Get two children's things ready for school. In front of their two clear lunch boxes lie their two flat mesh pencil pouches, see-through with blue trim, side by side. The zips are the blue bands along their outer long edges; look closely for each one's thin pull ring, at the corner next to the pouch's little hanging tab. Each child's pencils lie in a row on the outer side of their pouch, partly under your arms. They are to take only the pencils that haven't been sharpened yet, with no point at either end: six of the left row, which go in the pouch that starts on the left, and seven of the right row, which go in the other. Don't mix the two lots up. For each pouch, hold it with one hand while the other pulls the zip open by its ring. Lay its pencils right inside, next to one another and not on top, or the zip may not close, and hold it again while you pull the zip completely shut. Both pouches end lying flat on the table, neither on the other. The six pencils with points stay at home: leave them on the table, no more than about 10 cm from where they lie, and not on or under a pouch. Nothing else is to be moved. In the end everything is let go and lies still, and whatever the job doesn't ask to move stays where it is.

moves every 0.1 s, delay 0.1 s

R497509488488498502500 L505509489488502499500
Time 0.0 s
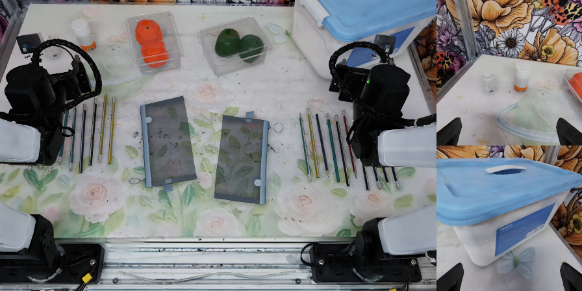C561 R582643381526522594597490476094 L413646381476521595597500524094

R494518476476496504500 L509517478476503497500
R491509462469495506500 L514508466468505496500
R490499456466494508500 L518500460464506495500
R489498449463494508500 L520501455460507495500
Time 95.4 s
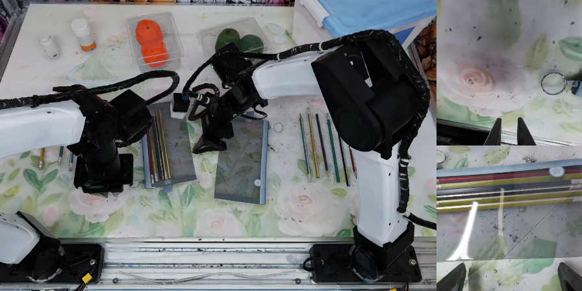C561 R489676353436576488485503599089 L448669314489599487599512512016

R492466503504499508500 L517486533515497490500
R490465503504499509500 L519491532515498490500
R489465504504499509500 L520492532515498490500
R489465503504499509500 L521492533515498490500
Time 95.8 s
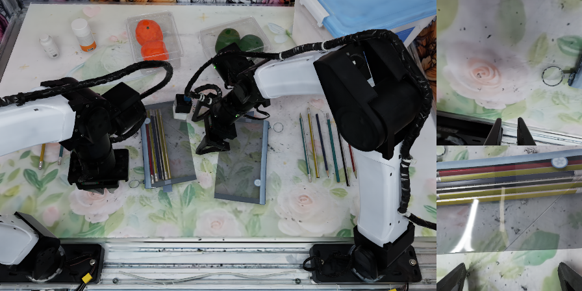C561 R491676353437577488485504599089 L447666314490599488598512513016

R489468503504499509500 L521492533516498490500
R490475502503498508500 L521493534516498489500
R493485501501499506500 L520494532515498490500
R495494501500499503500 L518497528513499492500
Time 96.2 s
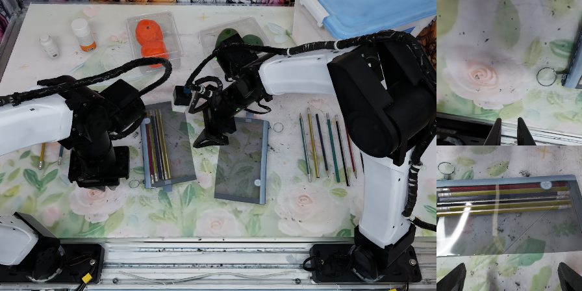C561 R489669353433574490484499599089 L449665316492599491599509513016

R496497501 L515499523510499493500
R497498502 L512500518508499495500
R498498503 L508500513506499496500
R498499503 L506500510504499497500
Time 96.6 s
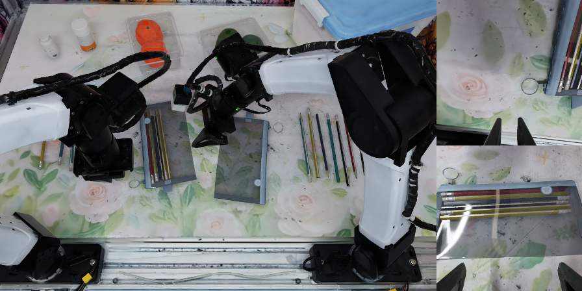C561 R489668353432572489484499599089 L451664320497600498599503514016

R498499503 L504500506503500498500
R499499502 L502500503
hold
R500502500
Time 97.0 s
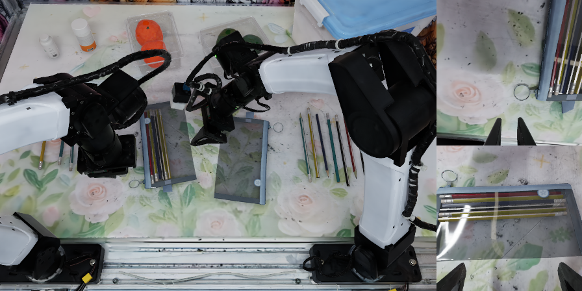C561 R488667354431572490484498599089 L453664322499600501599500515016

L499500498
L498500498
R501502500 L499500498
R501502500 L499501498
R501502500 L498501498
R501502500 L498501498
L498501498
R523502506499516492460 L502497503505515502540
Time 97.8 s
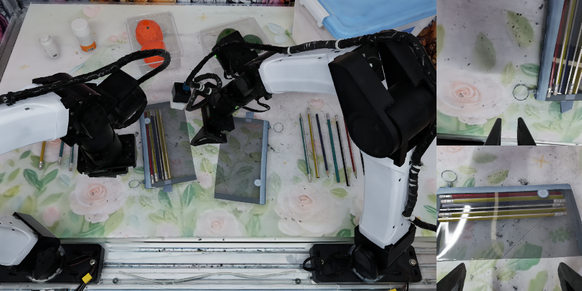C561 R488667354431572490484498599089 L453664322500600502599500515016

R545502512498533485460 L506492508512531503540
R573499509496549478460 L518487512520547500540
R590493509496559474465 L529484513525556496535
R590492507494562474475 L540487515527560491526
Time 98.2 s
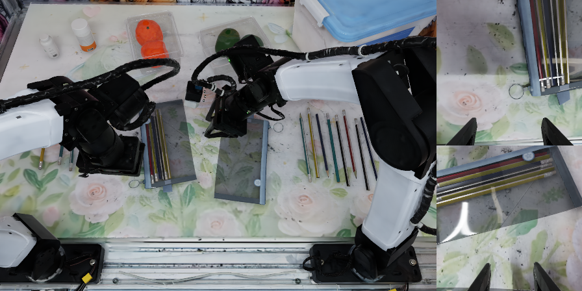C561 R500667354441581505512502599033 L456661324502599513599499488072

R588498502490563474491 L547489517527562488509
R580506497484563475500 L557493519527564484500
R576511492481563477500 L566493520526566480500
R566513490478562480500 L573496519524567476500
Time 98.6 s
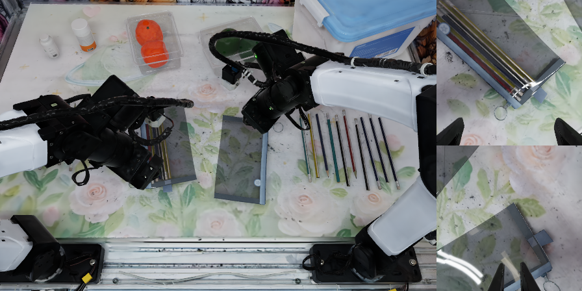C561 R522664356470592524566502576016 L466659327525593528577499436089

R555508493479562484500 L578499519523568474500
R542512497477561488500 L579508519519566473500
R535518496475560491500 L580513519515566472500
R528520498479547493500 L571511523510551476500
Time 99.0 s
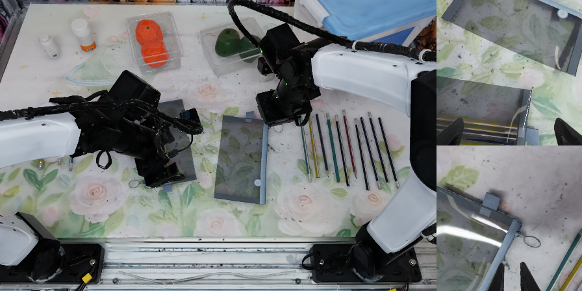C561 R534665357492599515597504526016 L484665332554583512527497404089

R521517500485534495500 L561506527507536480500
R514511497491519496500 L540496517506522485500
R509506496495510497500 L524493506504513489500
R507504494496505497500 L513493499502509491500
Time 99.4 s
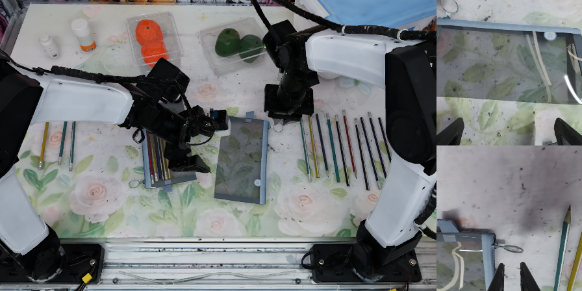C561 R538669360498600504600502492016 L498671340565576496495499400089

R506503495497503497500 L510495498501506493500
R506503495497502497500 L509495499501505494500
R507503496497501497500 L509496500501504494500
R506503496497501497500 L507497500501504495500
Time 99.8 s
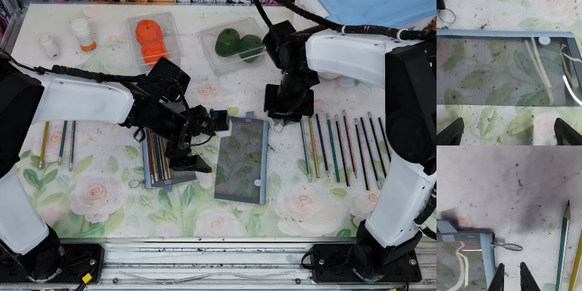C561 R538670359498600502599502489016 L500670339567574494491500400089

R505503498498500498500 L506498501501503497500
R504502499 L503499501
R502501500 L502499501
hold
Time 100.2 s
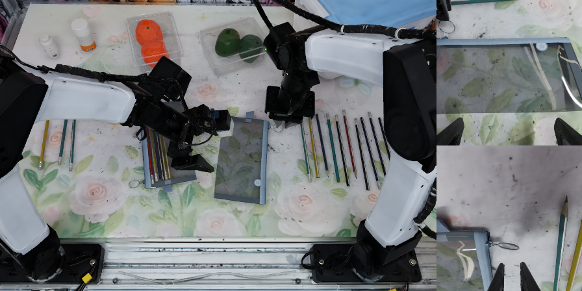C561 R539670358499600500599501489016 L501669339570571492488501401089

hold
hold
hold
hold
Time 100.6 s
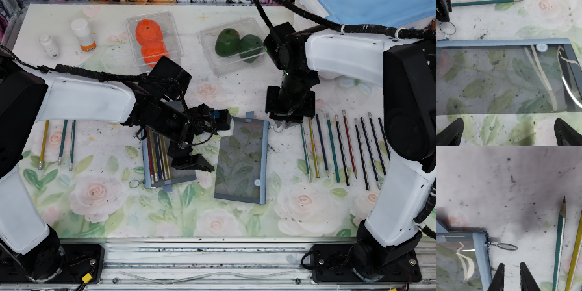C561 R539670358500600500599500489016 L501669340570571492488501401089

R502502504501498500500 L514500499500496499500
R503504509502496500500 L529500499501493499500
R503509509502497500500 L526507498502495498500
R501512509 L516515499502497499500
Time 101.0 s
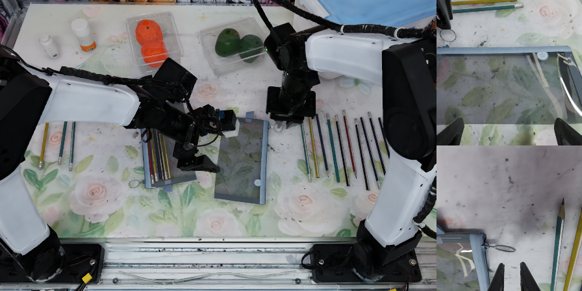C561 R540671359501600500599499490016 L506669338571570493488502401089

R499512506 L503520505502497500500
R499512503 L494525506501496501500
R501511500 L489528502499496503500
R501512498 L486528500498496504500
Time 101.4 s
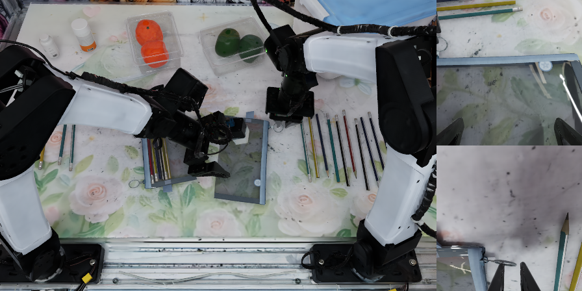C561 R540674361500600501600500491016 L510673338572569493488503401089

R502511496499500500500 L488521500498496504500
R502510496 L489517500498496504500
R502508495 L489516500499496505500
R502506496 L489516500499496506500
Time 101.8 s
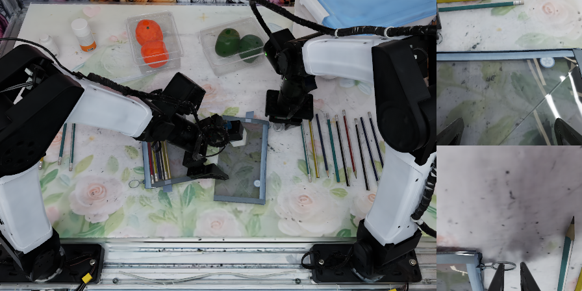C561 R540676360500600501600500491016 L509675338573568493488502401089

R502505496 L489516500499496506500
R502504497 L488516500499496506500
R502504497 L489515500499497506500
R502504497 L490513499499497505500
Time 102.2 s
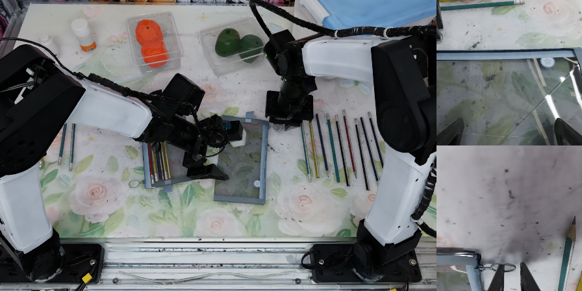C561 R540676360500600501600500491016 L509676338574567493489502401089

R501503497 L490513499499498506500
R500502497 L490512499499498506500
L490512499499498506500
L490513499499498506500
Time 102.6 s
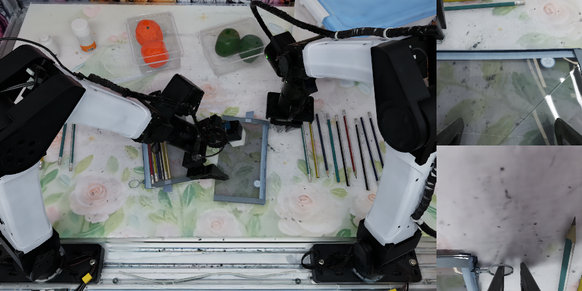C561 R541677360501600501600500490016 L509676338574567493490502401089

L490513498499498506500
L490512499499498506500
L490512499499498506500
L490512499499498506500
L490512498499498506500
R500500497498500500484 L490513498499498506500
R499500496498499499484 L490513498499498506500
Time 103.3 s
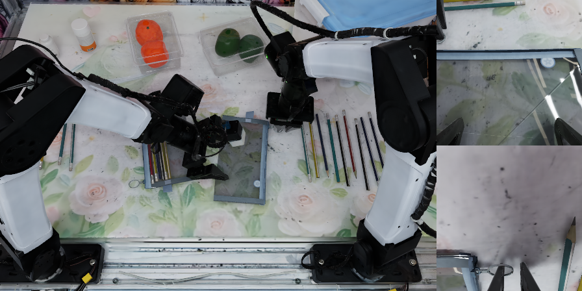C561 R541677360500600501600500490011 L509676338574567494490502401089

R500497497498500499494 L490513498499498507500
R500493498498501499495 L490512498499498507500
R498492493500502500495 L490512498499499507500
R496492488501502500495 L490512498499499507500
R494493474501503500495 L490512498499499506500
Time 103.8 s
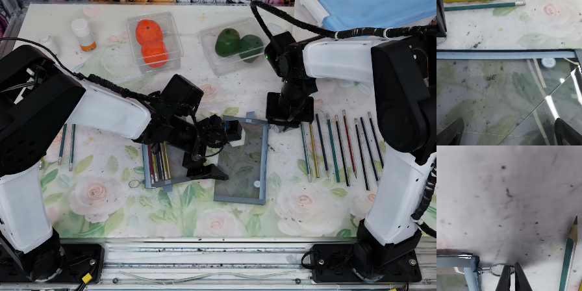C561 R541677359500600501600500490006 L509676338574566494490502401089

R493494462501503501495 L491512499499499506500
R493494465501503501495 L491512499499499506500
R493495463500503501495 L490512498499499507500
R493495462500504500495 L490512498499498507500
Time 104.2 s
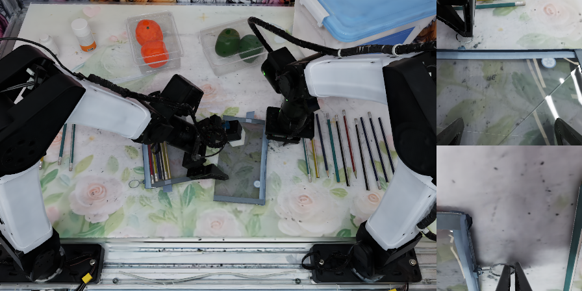C561 R540677349500600502599500489006 L509676338575566494490502401089

R493495458499504500495 L490512498499498507500
R493496454498504500495 L491512499499498506500
R494496454498504500495 L490512498499498507500
R495495454498504501495 L490512498499499507500
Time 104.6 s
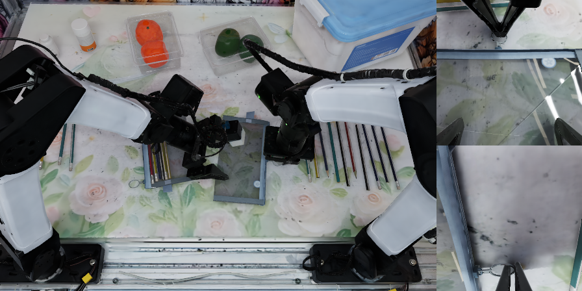C561 R538677336501600503599499488006 L509676338575566494490502401089

R496495467498504501495 L490512498499498507500
R496495470498504501495 L490512498499498507500
R497495473498503500495 L491512499499499506500
R497495471 L490512498499499507500
